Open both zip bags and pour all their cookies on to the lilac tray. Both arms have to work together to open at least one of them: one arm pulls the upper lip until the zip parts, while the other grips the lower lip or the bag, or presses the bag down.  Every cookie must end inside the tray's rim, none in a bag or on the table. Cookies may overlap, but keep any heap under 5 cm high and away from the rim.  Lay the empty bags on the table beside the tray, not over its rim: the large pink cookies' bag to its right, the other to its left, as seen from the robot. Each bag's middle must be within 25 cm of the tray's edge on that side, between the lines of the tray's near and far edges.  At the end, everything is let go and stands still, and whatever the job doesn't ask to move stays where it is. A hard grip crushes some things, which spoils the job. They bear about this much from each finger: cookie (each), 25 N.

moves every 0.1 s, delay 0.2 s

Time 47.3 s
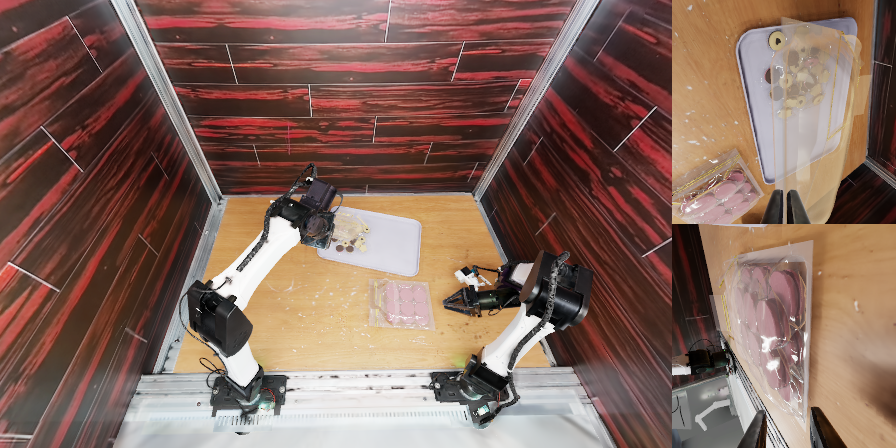C551 R586710341412547508547588495024 L492665378525583549526445580001

R496511503500499500500 L451501554541496494499
R490521505500498499500 L450507555539498495499
R486529507500497498500 L450513553537501496499
R480524506500497498500 L452525548530502497499
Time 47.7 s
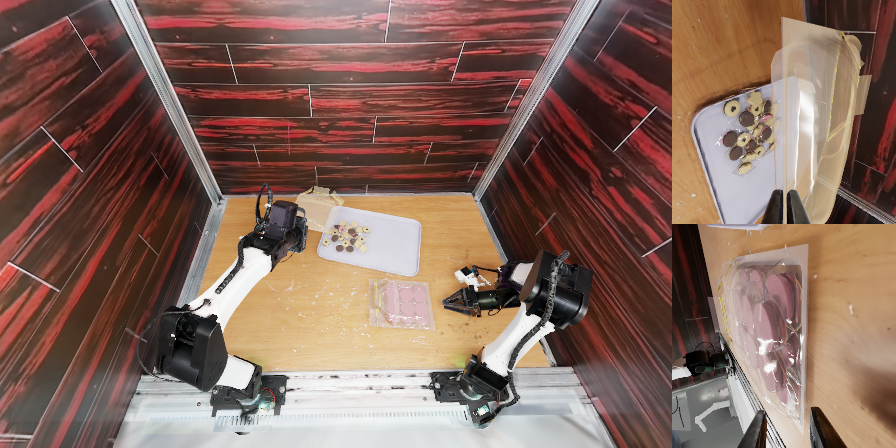C551 R586711342412547509547588494024 L473672390524560576516420558001

R478516506 L454541544523504498499
R481508505 L467553533515505498499
R484504505 L477556524510505498499
R490504505503500497500 L493554512504505499499
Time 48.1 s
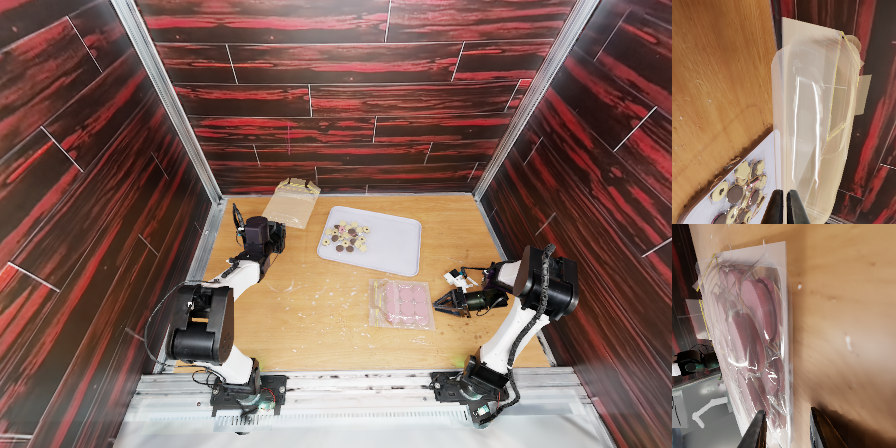C551 R580717343412547505547588494024 L453687403521542588511409541001

R493504504504500496500 L500556504499505499499
R496504503504499496493 L502548500496504500499
R498503502504498496493 L501543499494502501499
R499501502503498496486 L500529500496501501499
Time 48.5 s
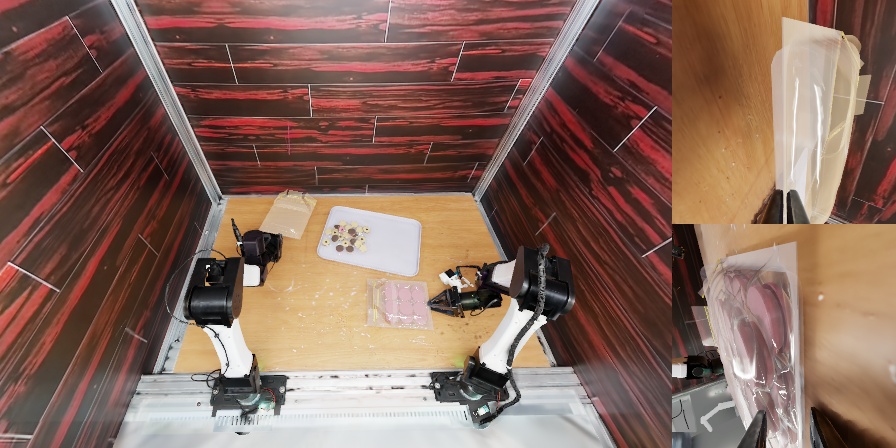C551 R576717344411545507545589492023 L449706406524542588511409540001

R499499501503498496490 L499520500497501500499
R499498500503498496489 L499515501497501500515
R498498500502498497495 L500513500497501500515
R498498499502498497500 L499513500497500500512
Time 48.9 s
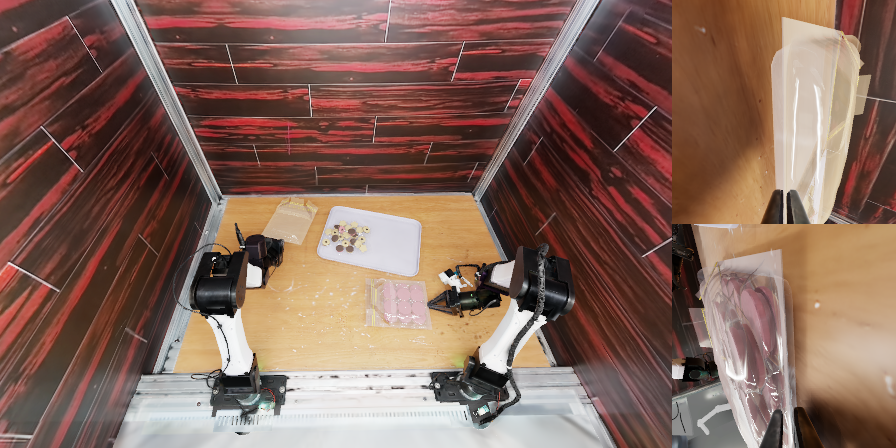C551 R576718344412546508546589492004 L449713406525544586512410543002

R498499499501498497500 L499513500
R499499499501498497500 L499513500
R499499498501498498499 L499511500
R500500498 L499506501
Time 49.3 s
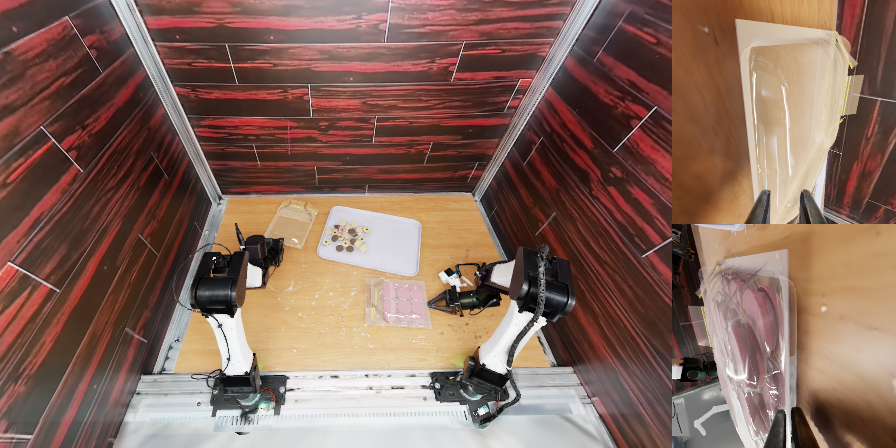C551 R576717345412547508547588494002 L449713406525545586513411543015

R500500497 L499501502
R500501498
R500501498
R500501498
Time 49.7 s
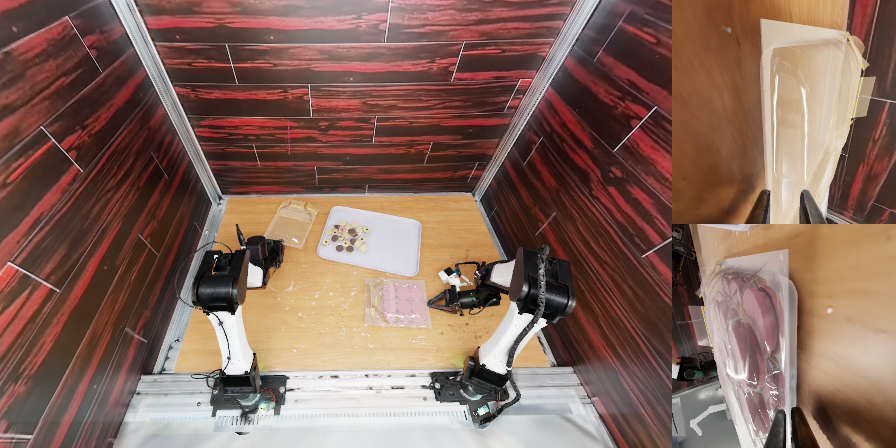C551 R576717345413548508548588495002 L449716406525546585513411545015

R500500498 L501502499
R500500498
hold
hold
hold
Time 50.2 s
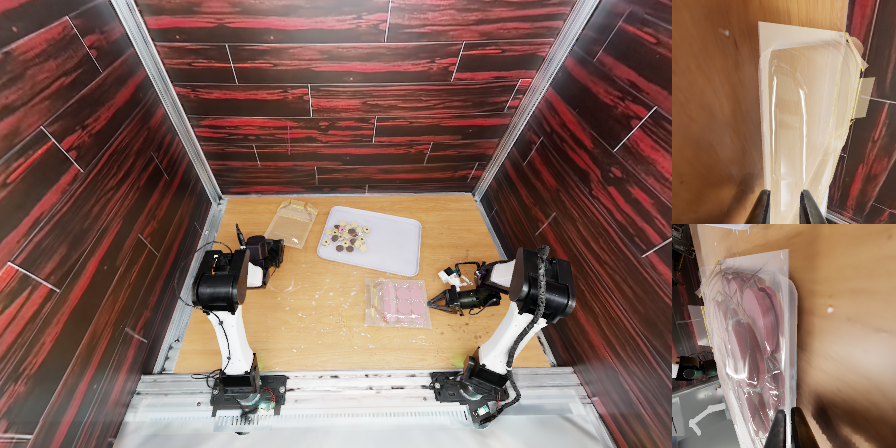C551 R576717345413548507548588496002 L449716406525546585513411545015

hold
hold
hold
hold
